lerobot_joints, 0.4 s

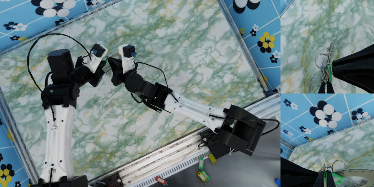R joints 39 111 68 26 17 41, 464 12 168, 89 35 -29, 15 -82 -55, 3. L joints -19 121 107 -42 31 37, 471 46 153, 26 -64 -72, -92 -40 2, 2. Camera 281 -23 815, 4 -2 -100, -42 -91 0
{"right_j1.pos": 39.4, "right_j2.pos": 111.2, "right_j3.pos": 67.9, "right_j4.pos": 26.2, "right_j5.pos": 16.7, "right_j6.pos": 40.5, "right_grip.pos": 3, "left_j1.pos": -19.1, "left_j2.pos": 121.4, "left_j3.pos": 106.8, "left_j4.pos": -41.9, "left_j5.pos": 31.3, "left_j6.pos": 36.8, "left_grip.pos": 2}

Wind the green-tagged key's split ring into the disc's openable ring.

{"right_j1.pos": 35.1, "right_j2.pos": 109.6, "right_j3.pos": 67.6, "right_j4.pos": 22.4, "right_j5.pos": 4.4, "right_j6.pos": 59.1, "right_grip.pos": 0, "left_j1.pos": -19.1, "left_j2.pos": 121.5, "left_j3.pos": 107.2, "left_j4.pos": -42.2, "left_j5.pos": 31.7, "left_j6.pos": 37.0, "left_grip.pos": 0}
